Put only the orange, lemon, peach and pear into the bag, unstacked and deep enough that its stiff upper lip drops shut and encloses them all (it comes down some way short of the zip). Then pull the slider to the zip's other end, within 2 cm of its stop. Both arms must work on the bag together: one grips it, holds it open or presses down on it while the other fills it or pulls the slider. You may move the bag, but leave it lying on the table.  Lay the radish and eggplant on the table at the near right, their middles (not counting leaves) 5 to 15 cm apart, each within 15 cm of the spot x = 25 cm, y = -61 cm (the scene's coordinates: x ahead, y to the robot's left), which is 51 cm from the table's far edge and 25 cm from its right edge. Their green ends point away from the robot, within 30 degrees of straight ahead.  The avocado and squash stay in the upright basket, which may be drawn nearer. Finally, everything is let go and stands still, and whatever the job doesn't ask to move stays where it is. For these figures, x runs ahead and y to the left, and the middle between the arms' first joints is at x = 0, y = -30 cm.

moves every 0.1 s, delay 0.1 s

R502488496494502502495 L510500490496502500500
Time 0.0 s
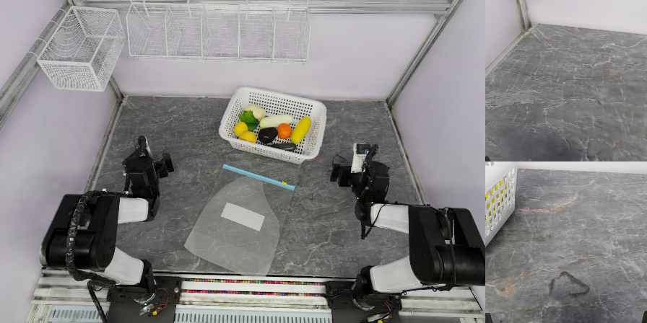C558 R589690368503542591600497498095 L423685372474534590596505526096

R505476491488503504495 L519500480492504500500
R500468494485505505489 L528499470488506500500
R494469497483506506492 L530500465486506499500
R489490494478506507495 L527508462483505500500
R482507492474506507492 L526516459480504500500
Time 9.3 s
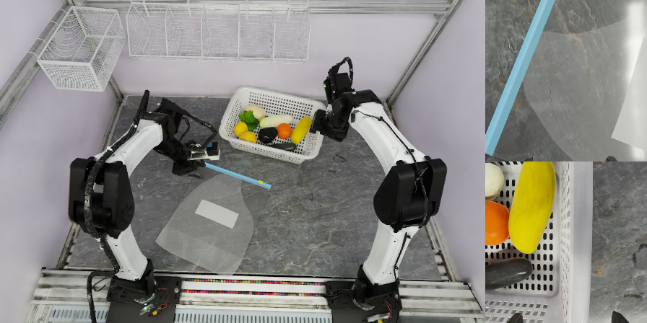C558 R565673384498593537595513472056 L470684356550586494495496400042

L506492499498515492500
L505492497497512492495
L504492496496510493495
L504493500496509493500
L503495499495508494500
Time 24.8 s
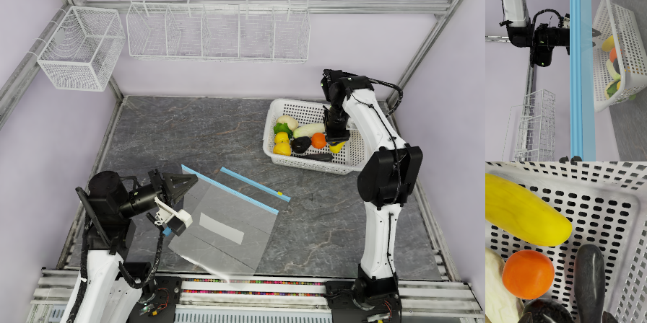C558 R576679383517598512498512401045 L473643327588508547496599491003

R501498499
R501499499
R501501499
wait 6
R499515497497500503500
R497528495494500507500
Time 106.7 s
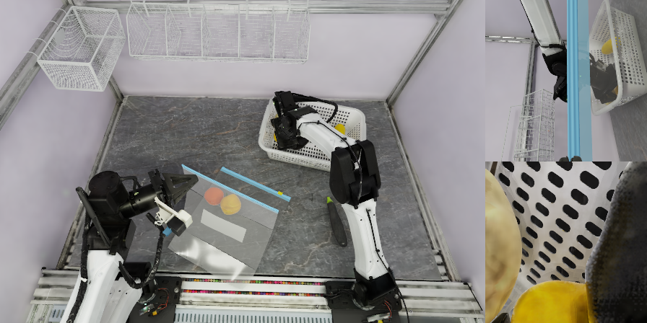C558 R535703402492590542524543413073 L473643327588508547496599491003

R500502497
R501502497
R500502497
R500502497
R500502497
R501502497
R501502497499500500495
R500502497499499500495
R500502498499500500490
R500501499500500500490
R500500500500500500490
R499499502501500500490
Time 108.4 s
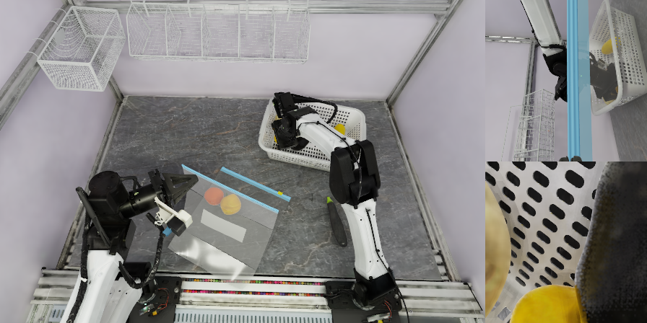C558 R536704401493591540525540412056 L473643327588508547496599491003

R500486498501500501495
R502474493501500501505
R502457490501494501500
R503441488501487501500
R502425491502480501500
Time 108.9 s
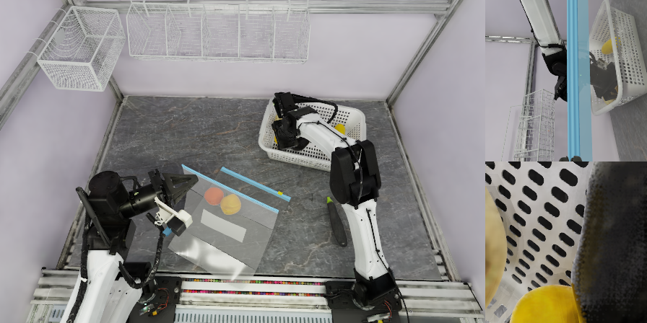C558 R536703399493593537527538411056 L473643327588508547496599491003

R500428499505483502500
R500421504508481503500
R503422501506478502500
R503418500506474502500
R500423494506472503500
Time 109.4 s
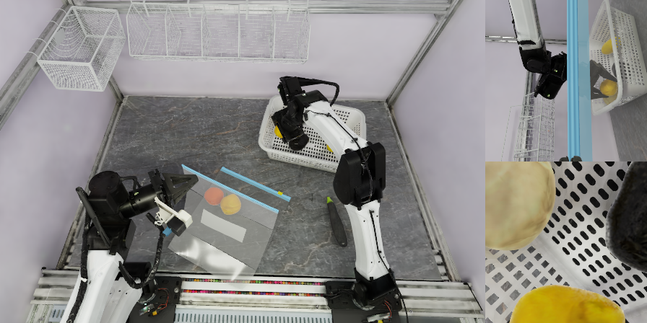C558 R534685398483592535545539420056 L473643327588508547496599491003

R499444483503471501500
R495469469499470498500
R490477463498470498500
R487479459499471499500
R483475455501471500500
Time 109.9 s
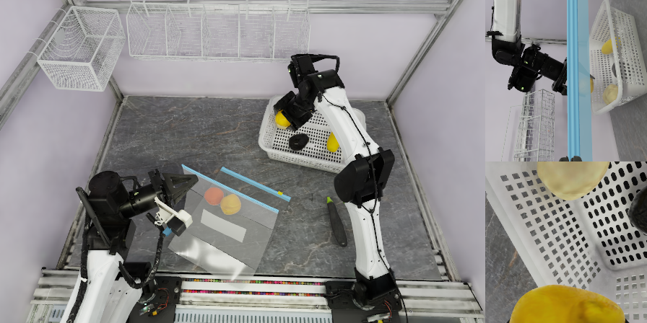C558 R533670393472592529568540438056 L473643327588508547496599491003

R484471463503477502500
R482462463506477504500
R482459464508477505500
R487463468508481505500
R484465467508480505500
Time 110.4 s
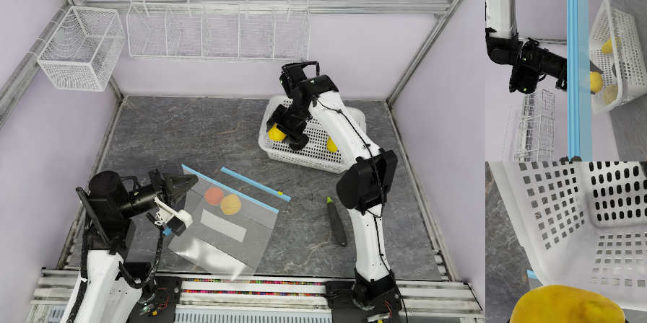C558 R527671380468594515582535455056 L473643327588508547496599491003

R482468465508478506500
R485470473508481506500
R483473470508479506500
R482476468508478507500
R486477473508482507500
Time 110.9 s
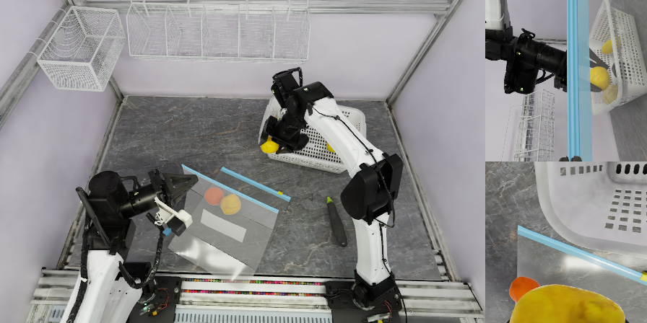C558 R520670365465593505591535477056 L473643327588508547496599491003

R484479472508480507500
R483482472509478508500
R486482477508481508500
R485486474507480508500
R483489474508479509500
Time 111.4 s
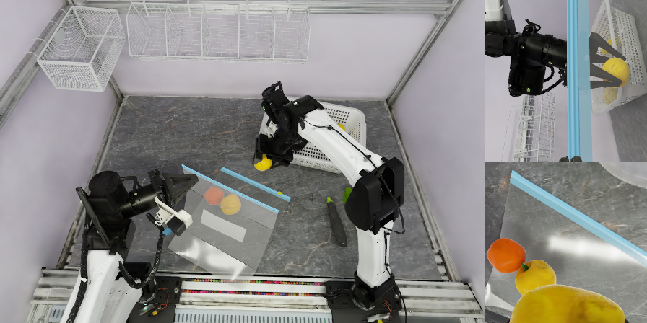C558 R515674353464593495593536498056 L473643327588508547496599491003

R486488477507482508500
R484490474507480508500
R482491474507478509500
R486490477507481509500
R484491475506480509500
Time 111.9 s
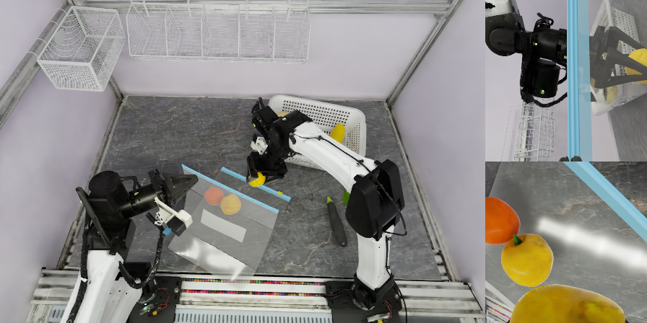C558 R511681342465593486591537519056 L473643327588508547496599491003

R483493474506479510500
R485490478506482509500
R484492475506484509500
R482494473506487509500
R485492477505490509500
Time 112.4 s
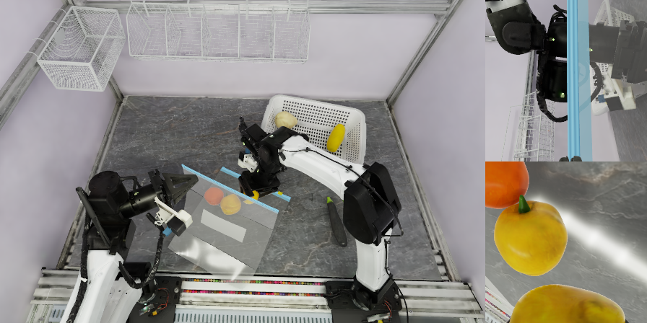C558 R506688331468592479584538538056 L473643327588508547496599491003

R482494477505491509500
R481496479505492510500
R483494483505494509500
R484496486504496509500
R484495493504498509500
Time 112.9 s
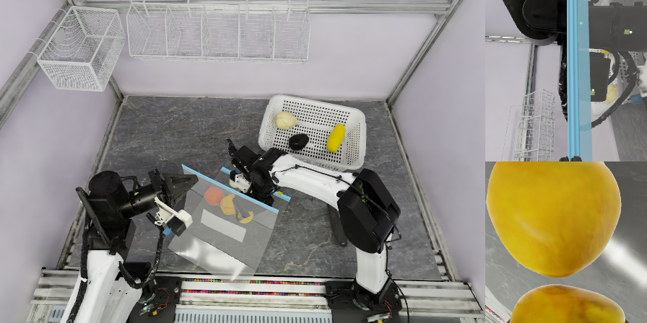C558 R502696320470592475580538547056 L473643327588508547496599491003

R486496496504499509500
R487495498504500509500
R488495500503500508500
R489493502503500508500
R489489503503500507500
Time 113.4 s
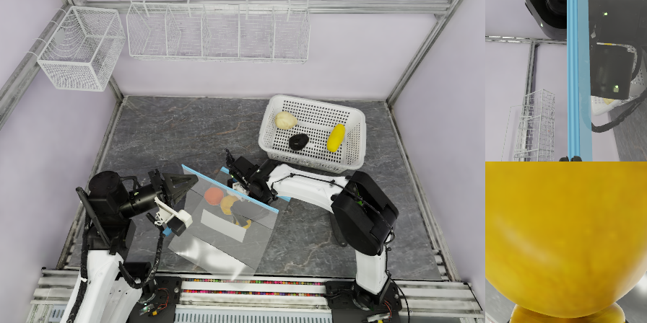C558 R501702317469592476578539549056 L473643327588508547496599491003

R491491502502500507500
R492492502501500506500
R493495502501500505500
R492495502501500505500
R493496501501500505500
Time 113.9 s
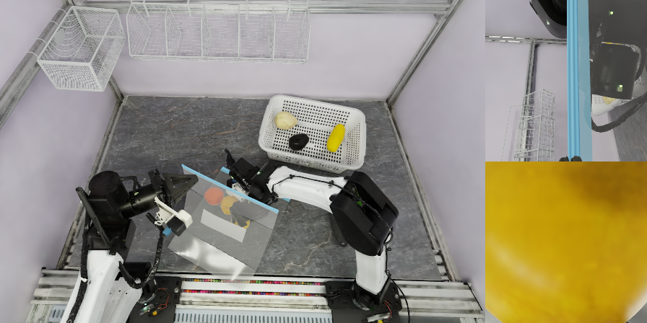C558 R500704318467592478577540550056 L473643327588508547496599491003

R494495501500500504500
R494494500500500504500
R495493500500500504500
R494493500500500504500
R495493500500500503500
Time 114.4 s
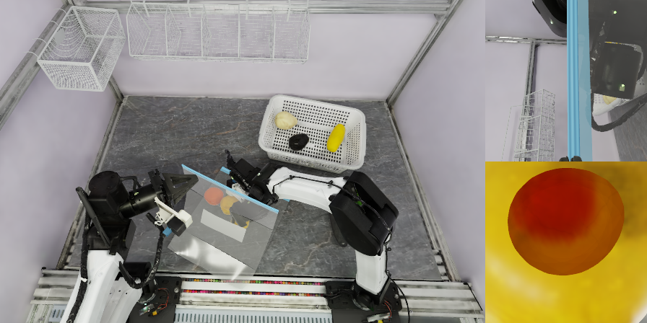C558 R500705318466592479577540550056 L473643327588508547495599491003

R495492500500500503500
R495493500500500503500
R496493501
R496493501
R497494501
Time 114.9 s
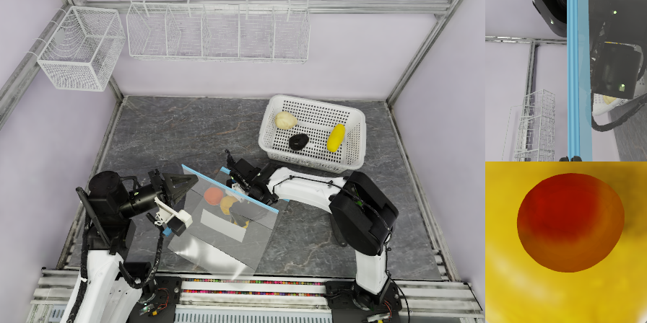C558 R499704318465591478577541549056 L473643327588508547495599491003

R498494501
R498494502
R498495502
R498495502
R498495502
R498495502
R498496502
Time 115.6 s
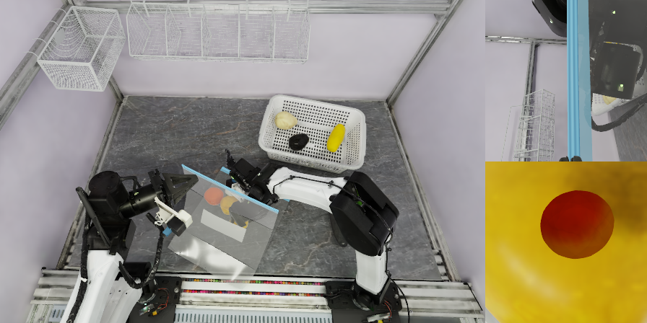C558 R499704318464591478576542549056 L473643327588508547496599491003

R499497501
hold
hold
hold
hold
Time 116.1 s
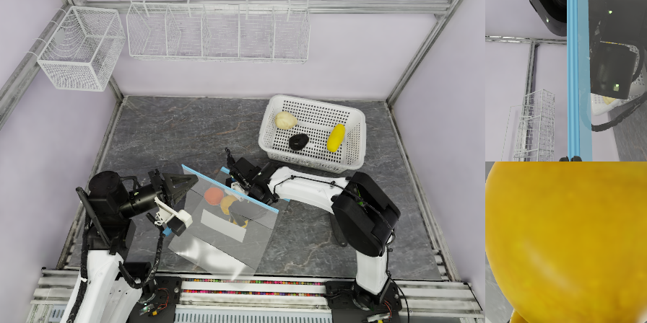C558 R498703318463591479576542550056 L473643327588508547496599491003

hold
R500501500500500500516
R500501500500500500516
R500501500500500500511
hold
hold
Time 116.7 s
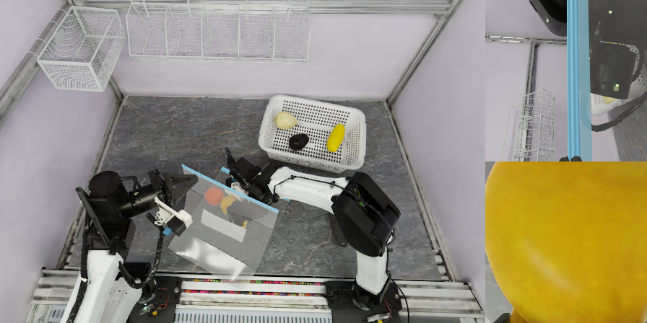C558 R498703318463591479576542550071 L473643327588508547496599491003

hold
R505489504
R510478507
R518463516503498500500
R525453523507496499500
R531453533510495498500
R535458539512493496500
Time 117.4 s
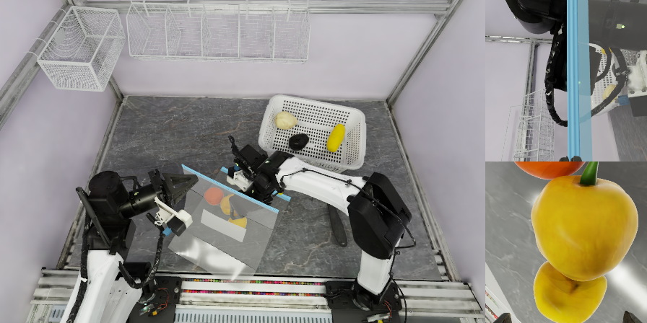C558 R501690324460590483574542552071 L473643327588508547496599491003

R536465543512492494505
R535469546512491493505
R534473547512491492505
R533479548512490491500
R532494544509491490500
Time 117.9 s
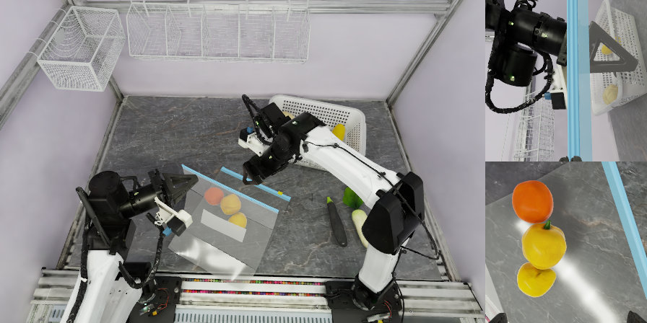C558 R510669344458591501570531564077 L473643327588508547496599491003

R531504540507491490500
R528509537506492490500
R526512538506492491505
R524514541507493493505
R525516542507493493500
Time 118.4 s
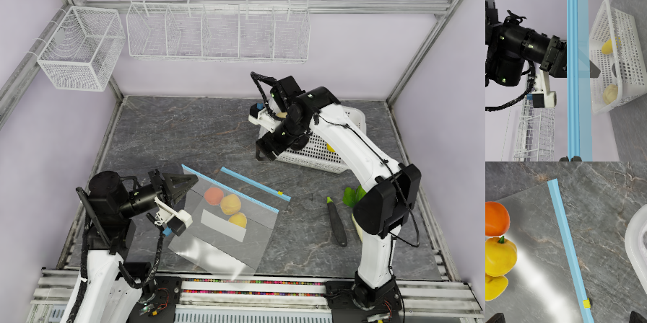C558 R519663361462592511566519573080 L473643327588508547496599491003

R524518543507494494500
R523519544507494494500
R522519544507494494500
R522519545508494495505
R522520545508494495505
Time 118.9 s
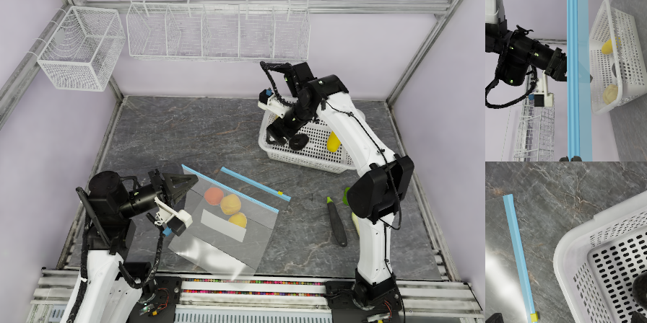C558 R527664377463591520562508578082 L473643327588508547496599491003

R523520545508494495500
R521520548509494496500
R521521548510494496500
R521522546510494497500
R520527544510494497505
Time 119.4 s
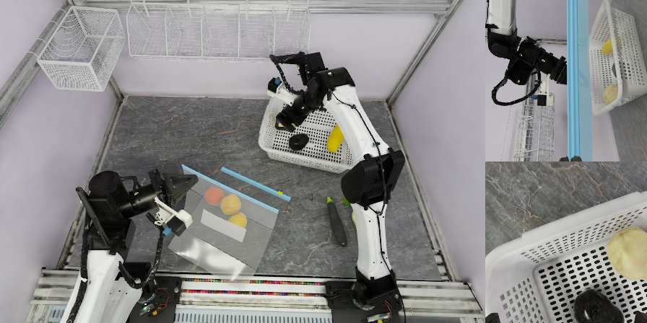C558 R535666394464588530557496582086 L473643327588508547496599491003

R517530542510494497505
R513531538509494498500
R509529533507495498500
R507527527506496499500
R505525522505496499500
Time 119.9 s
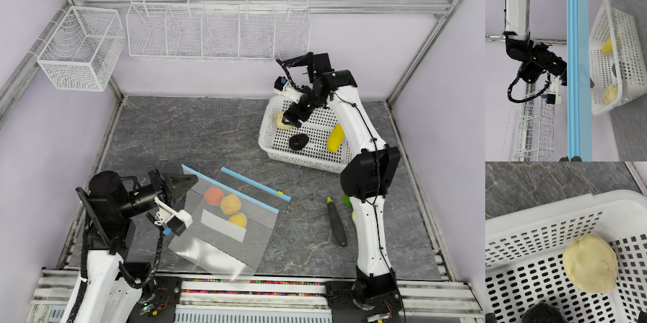C558 R542672405464586537553485584090 L473643327588508547496599491003

R505525517503497499500
R505527514
R505530512500498499500
R506533510
R506535509
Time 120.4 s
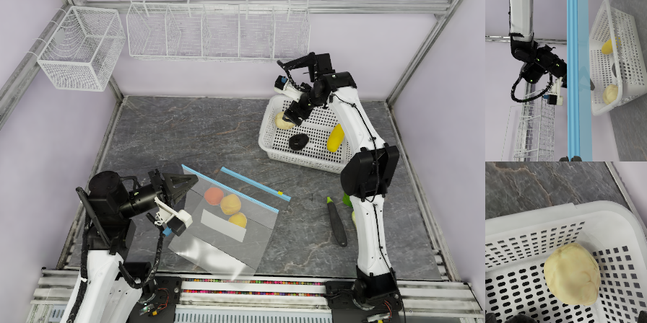C558 R542673410464583542550480584090 L473643327588508547496599491003

R506531510499499499500
R505529509
R505527507
R504524506
R504524505
